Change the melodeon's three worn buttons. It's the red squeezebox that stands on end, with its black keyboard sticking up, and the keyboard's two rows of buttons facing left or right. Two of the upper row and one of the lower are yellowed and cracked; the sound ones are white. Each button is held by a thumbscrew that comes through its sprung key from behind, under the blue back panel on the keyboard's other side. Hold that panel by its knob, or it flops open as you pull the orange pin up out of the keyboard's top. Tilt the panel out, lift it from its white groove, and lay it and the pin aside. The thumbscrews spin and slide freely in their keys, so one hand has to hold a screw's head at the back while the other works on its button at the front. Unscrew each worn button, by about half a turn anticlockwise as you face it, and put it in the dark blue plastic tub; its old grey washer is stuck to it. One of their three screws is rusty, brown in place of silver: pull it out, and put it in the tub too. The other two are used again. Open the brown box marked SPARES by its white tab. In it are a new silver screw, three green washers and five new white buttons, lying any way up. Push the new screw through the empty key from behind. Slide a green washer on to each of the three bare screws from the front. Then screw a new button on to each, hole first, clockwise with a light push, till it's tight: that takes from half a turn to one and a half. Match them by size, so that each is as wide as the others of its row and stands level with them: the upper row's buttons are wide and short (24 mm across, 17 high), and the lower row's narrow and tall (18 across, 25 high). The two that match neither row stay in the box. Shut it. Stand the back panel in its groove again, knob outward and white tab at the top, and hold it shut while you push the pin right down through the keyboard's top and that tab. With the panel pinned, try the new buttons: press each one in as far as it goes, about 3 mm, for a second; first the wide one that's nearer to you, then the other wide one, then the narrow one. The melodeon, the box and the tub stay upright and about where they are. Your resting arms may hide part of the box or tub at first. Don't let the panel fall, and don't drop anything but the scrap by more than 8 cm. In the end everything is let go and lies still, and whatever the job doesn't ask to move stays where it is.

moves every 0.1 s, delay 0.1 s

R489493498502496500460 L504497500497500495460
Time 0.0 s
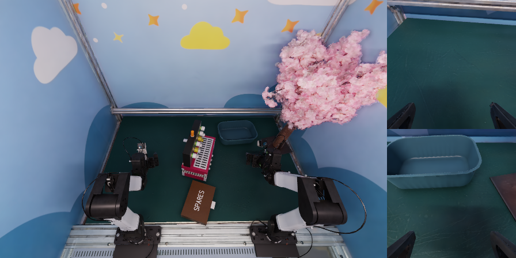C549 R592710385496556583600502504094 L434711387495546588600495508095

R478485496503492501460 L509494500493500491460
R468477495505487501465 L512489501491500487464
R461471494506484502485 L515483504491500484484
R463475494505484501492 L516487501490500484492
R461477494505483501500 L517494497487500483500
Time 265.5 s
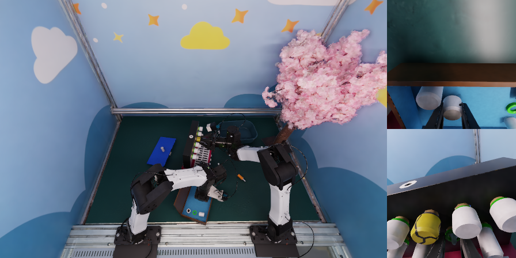C549 R507687395403510521523524594020 L513724330499600499470499405023

L498495486499496500490
L496498488499496500490
L495501490499497501490
L495500492
L496501495
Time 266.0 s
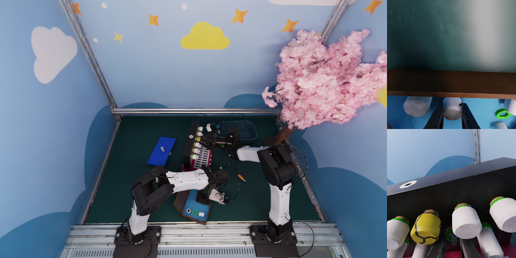C549 R507687395403510521523524594020 L514725326498600498473498404023

L496503496
L496503496
L496502496
L496501496
L496501496
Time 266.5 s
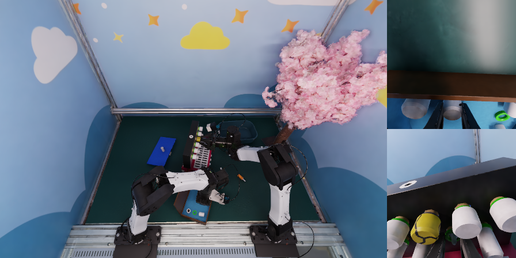C549 R507687395403510521523524594020 L514725326499600499474498404023

L496501496
L496501496
L496501496
L496501496
L496501496
L496501496
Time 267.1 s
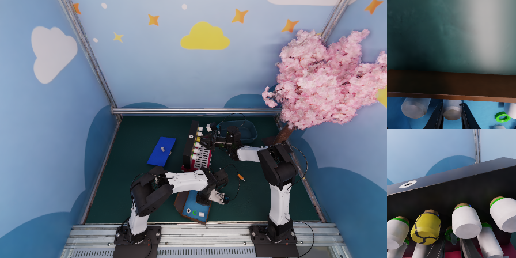C549 R507687395403510521523524594020 L514725326500600499474499403023

L496501497
L496501497
L497501497
L497501497
L497501498
L497501498
L497501498
L497501498
L497501498499500501514
L497501498499499501514
L498501499499500501512
L505498504
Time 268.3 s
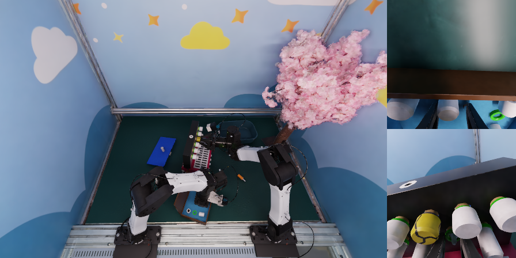C549 R507687395403510521523524594020 L511726324496600496474495404036

L508497507502500497500
L508497507502500497500
L508493506503500496500
L508489506504500494500
L507480505505500492500
L507471506506500489500
L499466495505502486500
L490468483503504484500
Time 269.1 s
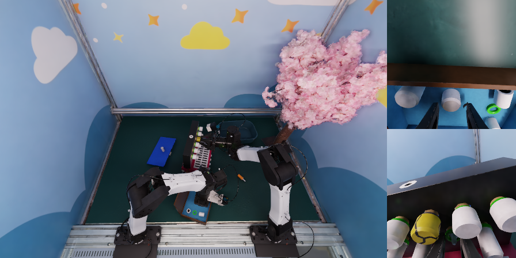C549 R507687395403510521523524594020 L512722324501600499474499403036

L489479483502505488500
L500487479501505488500
L509494478500505488500
L510497476500504488500
L510495483500502488500
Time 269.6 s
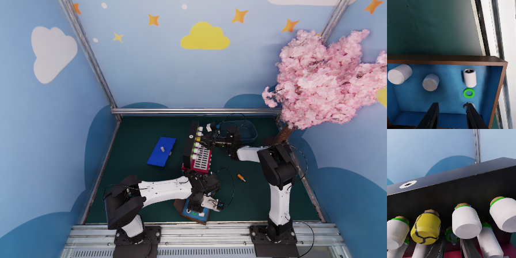C549 R507687395403510521523524594020 L507716314512599497468501405036

L514494489501499490500
L516496492502497493500
L516497493502497495500
L514498495502497496500
L513499498502496496500
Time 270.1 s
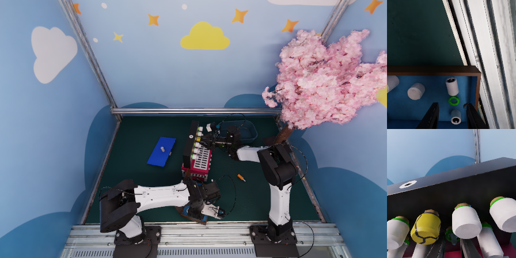C549 R507687395403510521523524594020 L509716308516599496468502405036

L512499501502497496500
L511501503503498496491
L511503505503498496491
L510504505503499496495
L509504505503499497500
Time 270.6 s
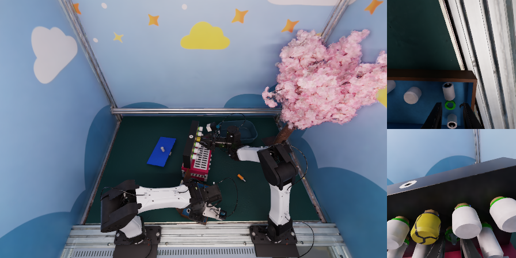C549 R507687395403510521523524594020 L511717307517598496470501405027

L507503505503499497500
L506502504503499497500
L505501504503499497500
L505501504503499498500
L504501504503499498500
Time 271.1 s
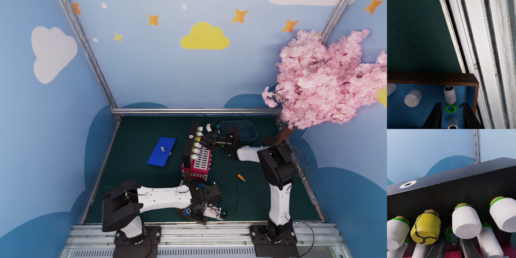C549 R507687395403510521523524594020 L512717307518598496471502404027

L504501504503500498500
L502501503
L501500502
hold
hold
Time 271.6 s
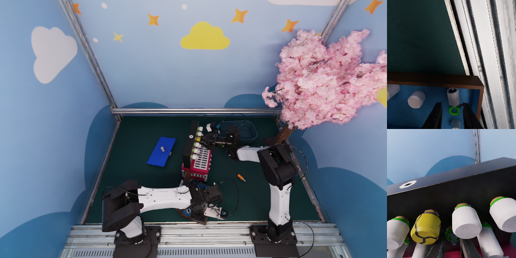C549 R507687395403510521523524594020 L513718308519598499471505404027

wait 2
L501501500499500501500
L501503500
L502508500498500504500
L503512500498501506500
L504513500498501506500
L506509500498501504500
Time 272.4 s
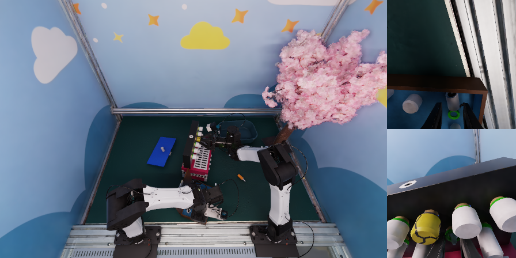C549 R507687395403510521523524594020 L512722308514599497471501404027

L506506500499501503500
L507504501
L506504501499501502500
L506504501
L506503501499500501500
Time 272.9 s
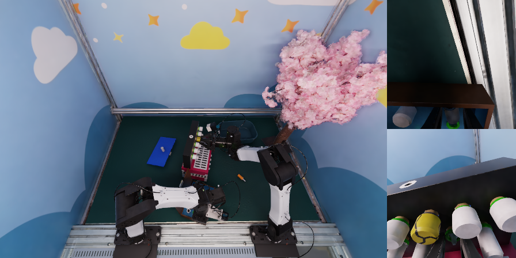C549 R507687395403510521523524594020 L513725308510599496471499404027

L506503501499500501500
L506501501
L506499501
L506498501
L506498501
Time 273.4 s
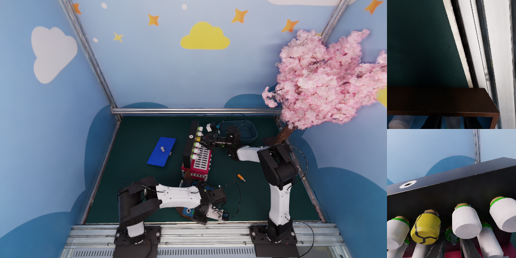C549 R507687395403510521523524594020 L513726308509600496471498404027

L504499500
hold
hold
hold
R500500500499500500514 L501499499499500500473
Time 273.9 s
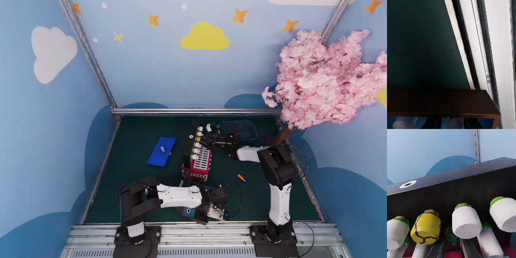C549 R507687395403510521523524594020 L514726308509600496471498404027

R500500500499500500508 L501499500500500500473
L501499500500500500483
L501500499500500500483
L501500499500500499483
hold
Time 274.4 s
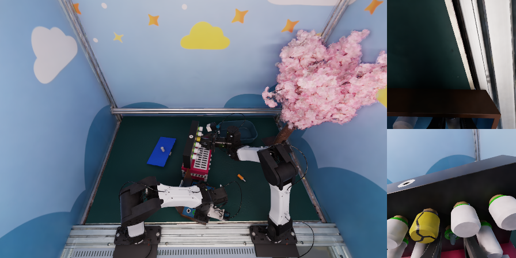C549 R507687395403511521523525594029 L514726308508600496471498404018

hold
R505498499 L499494500500500498490
R510498498 L498488500501500496490
R519498495 L497475500502500491490
R528497493 L496464501504499487490
R536492488505503499500 L490466498504498488490
R538486483510505498500 L483475495503497492490
R536483475515507495500 L476488491502495498490
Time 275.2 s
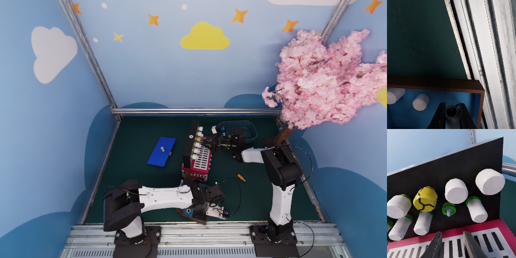C549 R518690391404513524527528592029 L514714308524597500472507404018

R535484473519509493500 L473494489501494501490
R526488480516509493500 L476497492501494502490
R525493480517511491510 L475496494502493502490
R526497479517514489510 L472495494502492502490
R527501472518516487506 L469493492502491502490
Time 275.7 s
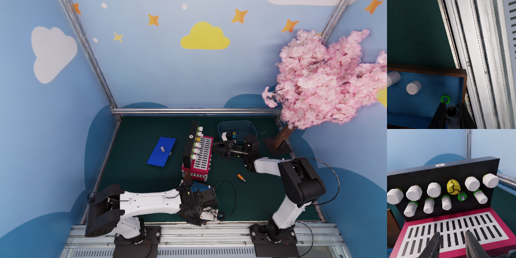C549 R529685380408515536538508592038 L508711303525597501476507403018

R525498473519518486500 L467492492502491502490
R520498475520518485500 L467492493503490502490
R515501475519518484500 L466493494503490503490
R511503476518518484500 L466493495503489503490
R511505478517518483500 L466493497502489503490
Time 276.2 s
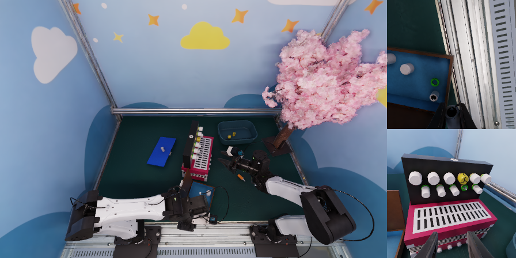C549 R535682367417517554551483584038 L501706299528596503483508402018

R510505482515519483500 L465493498502488503490
R510505484515520483500 L464492499503488503490
R509506486514520483500 L464491499503487503490
R509507487513520483500 L463490500503487503490
R509506490513521482500 L462489502502486503490
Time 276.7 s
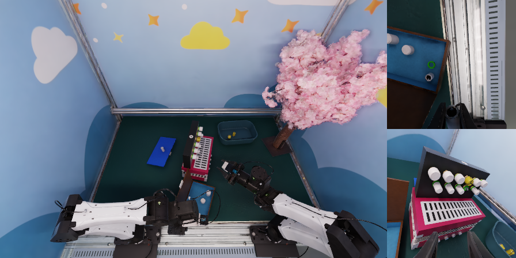C549 R533681354430517570557455568038 L491699295530595507495509401018

R509505491513522482500 L462486504503485502490
R510503492513522482500 L462479507503483501490
R511502494513523482500 L462472511503481500490
R513500499511520485500 L469475512503483500490
R512498500511519485500 L469475516502482500490
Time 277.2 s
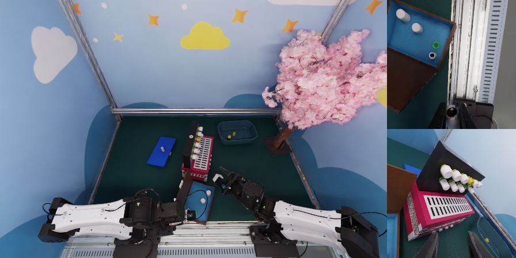C549 R530681346443517580556436553038 L481691295531595511509508401018

R509492500512519486500 L469474521502480500490
R505489498511517488500 L471474522502480500490
R502482499512516489500 L474471524501482498490
R502476500513517491500 L476471526500482498490
R501476500512516492500 L479473525500485498490
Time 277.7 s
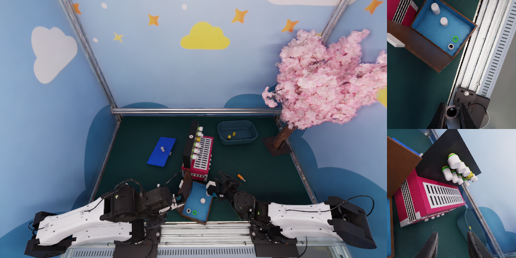C549 R529682343459518589547420538038 L473679303532593518535507406018

R501478499511516491500 L486474524499489498490
R501478500511517490500 L492476525497491499490
R501479500510516490500 L495478525496492499490
R501479501509516490500 L500478526496492497490
R502478501508516489500 L503479527496492496490
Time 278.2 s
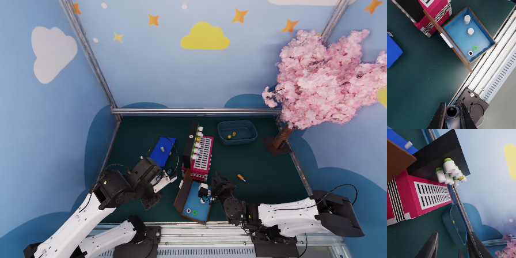C549 R526677340475511596536409520038 L469666317531592524558501419018

R501479501508515490500 L504480526497491495490
R502481502507514490500 L507481528497490495490
R503484504505513489500 L509482530496488494490
R502484504504512491500 L510482529496488494490
R502486508503508494500 L513485531495485494490
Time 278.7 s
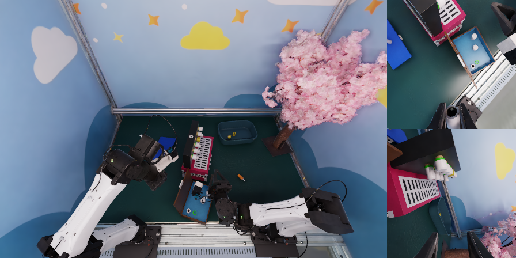C549 R525672341488507599527404510038 L473659328534591523567494426018

R503493511502506495500 L516488532493484494490
R503496512502504497500 L515487530494484494490
R502496513501503499500 L518490531494482494490
R499495512 L520493531493481494490
R498495510 L520494528493482494490
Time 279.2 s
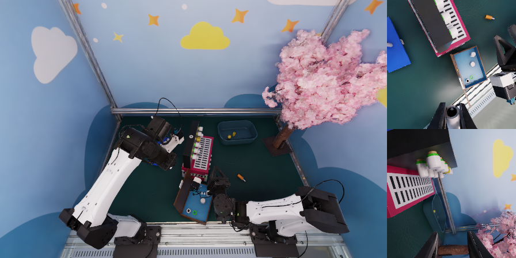C549 R525671344494505600523403507038 L482655343536591521580482442018

R497495507 L524497528493482493490
R497495504 L528500527492482493490
R497494503 L528501524493484493490
R498494503 L531505524492483494490
R498494503 L533508522492482494490
